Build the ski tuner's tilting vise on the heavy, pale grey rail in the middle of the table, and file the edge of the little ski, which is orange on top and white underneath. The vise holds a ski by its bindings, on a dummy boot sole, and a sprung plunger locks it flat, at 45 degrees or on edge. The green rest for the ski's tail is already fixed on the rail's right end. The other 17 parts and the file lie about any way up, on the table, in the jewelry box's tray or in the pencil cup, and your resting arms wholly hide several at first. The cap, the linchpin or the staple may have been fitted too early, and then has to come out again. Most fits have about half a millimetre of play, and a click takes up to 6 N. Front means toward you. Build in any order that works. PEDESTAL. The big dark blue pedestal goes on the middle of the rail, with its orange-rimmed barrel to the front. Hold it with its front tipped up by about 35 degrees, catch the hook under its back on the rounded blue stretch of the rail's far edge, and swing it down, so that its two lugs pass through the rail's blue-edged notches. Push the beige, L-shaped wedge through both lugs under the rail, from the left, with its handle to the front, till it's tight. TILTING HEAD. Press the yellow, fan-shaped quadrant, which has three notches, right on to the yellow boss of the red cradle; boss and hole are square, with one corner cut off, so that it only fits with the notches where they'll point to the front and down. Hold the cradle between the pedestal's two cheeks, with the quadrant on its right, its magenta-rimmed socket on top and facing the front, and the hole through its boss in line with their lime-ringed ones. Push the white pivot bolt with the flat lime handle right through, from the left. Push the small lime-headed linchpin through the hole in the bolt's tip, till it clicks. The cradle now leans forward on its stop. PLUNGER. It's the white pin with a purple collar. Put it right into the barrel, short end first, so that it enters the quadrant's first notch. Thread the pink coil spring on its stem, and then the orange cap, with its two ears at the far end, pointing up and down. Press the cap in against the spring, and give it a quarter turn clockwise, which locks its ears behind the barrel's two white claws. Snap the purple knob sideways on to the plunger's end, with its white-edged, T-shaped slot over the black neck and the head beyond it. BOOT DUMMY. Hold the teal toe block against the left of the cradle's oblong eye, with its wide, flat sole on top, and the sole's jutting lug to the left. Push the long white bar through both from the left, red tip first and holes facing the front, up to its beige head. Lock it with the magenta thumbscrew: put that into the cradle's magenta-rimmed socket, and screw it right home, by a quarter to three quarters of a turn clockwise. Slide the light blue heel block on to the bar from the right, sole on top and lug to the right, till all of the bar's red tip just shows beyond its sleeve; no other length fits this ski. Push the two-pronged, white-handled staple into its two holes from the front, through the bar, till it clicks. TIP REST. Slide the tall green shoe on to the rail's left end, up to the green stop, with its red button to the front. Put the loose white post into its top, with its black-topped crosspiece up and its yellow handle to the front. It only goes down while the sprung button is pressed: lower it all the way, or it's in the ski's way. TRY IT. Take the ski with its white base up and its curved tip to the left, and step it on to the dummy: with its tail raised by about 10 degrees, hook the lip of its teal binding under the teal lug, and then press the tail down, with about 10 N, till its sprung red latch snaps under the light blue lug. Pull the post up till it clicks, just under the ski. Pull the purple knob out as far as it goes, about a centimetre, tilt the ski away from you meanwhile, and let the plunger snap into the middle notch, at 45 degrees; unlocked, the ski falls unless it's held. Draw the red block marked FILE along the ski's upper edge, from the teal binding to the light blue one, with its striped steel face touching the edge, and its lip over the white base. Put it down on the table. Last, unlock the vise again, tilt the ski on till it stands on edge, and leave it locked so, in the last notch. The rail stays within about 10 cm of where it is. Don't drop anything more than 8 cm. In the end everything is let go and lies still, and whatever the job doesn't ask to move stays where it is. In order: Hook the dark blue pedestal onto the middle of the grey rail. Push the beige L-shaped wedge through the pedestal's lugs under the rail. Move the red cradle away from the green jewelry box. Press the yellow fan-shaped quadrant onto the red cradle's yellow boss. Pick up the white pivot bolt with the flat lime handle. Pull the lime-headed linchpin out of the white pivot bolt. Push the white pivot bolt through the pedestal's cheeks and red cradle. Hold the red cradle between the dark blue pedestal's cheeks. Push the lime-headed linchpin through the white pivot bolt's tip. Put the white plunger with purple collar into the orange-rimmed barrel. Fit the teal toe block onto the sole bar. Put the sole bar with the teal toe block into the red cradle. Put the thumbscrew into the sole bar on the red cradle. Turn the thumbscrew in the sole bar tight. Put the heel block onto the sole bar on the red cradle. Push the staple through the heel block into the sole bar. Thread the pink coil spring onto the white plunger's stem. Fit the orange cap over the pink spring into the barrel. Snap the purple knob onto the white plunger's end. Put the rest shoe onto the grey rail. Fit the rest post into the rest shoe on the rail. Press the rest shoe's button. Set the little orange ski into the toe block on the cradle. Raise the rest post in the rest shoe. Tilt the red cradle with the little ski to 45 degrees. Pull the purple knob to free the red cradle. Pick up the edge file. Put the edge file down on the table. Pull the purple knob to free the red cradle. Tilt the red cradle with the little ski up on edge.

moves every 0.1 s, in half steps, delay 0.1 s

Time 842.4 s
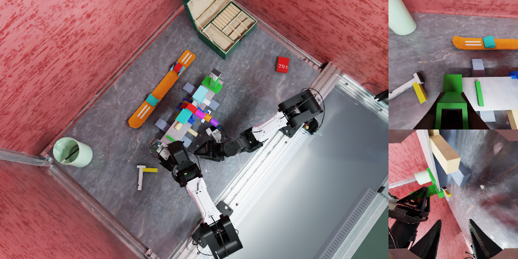C578 R502817291411544486546587483047 L464809296444570544560497580026

L504500506
L506500508
L506500508
L507500511
L507500511
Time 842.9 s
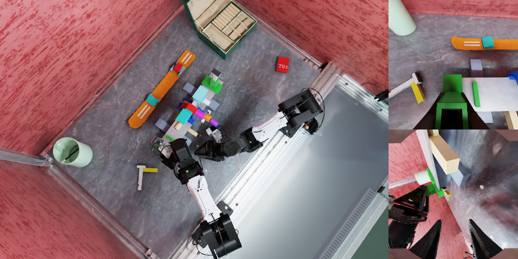C578 R502817291411544486546587483047 L466809297443570543559498581026

L507500511
L507500511
L509500511
L509500511
L508500513
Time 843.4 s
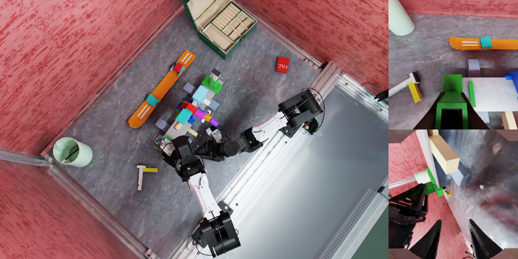C578 R502817291411544486546587483047 L467809300443570543559499581026

L507500511
L507500511
L509500511
L508500513
L507500511
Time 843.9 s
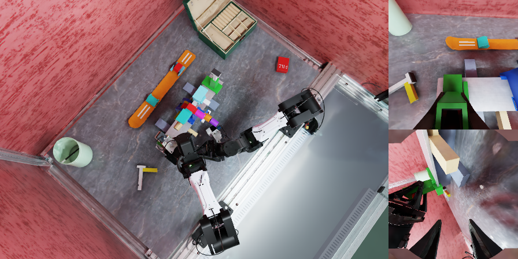C578 R502817291411544486546587483047 L469809302443570543559499581026

L504500508
L504500506
L504500506
L504500506
L504500506
L504500506
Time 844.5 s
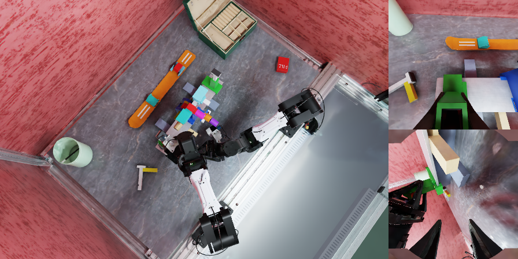C578 R502817291411544486546587483047 L469809302442570542558500581026

L504500506
L503500505
L503500505
L503500505
L503500505
L497500501500498500514
L494500498500498500512
L494500498500498500510
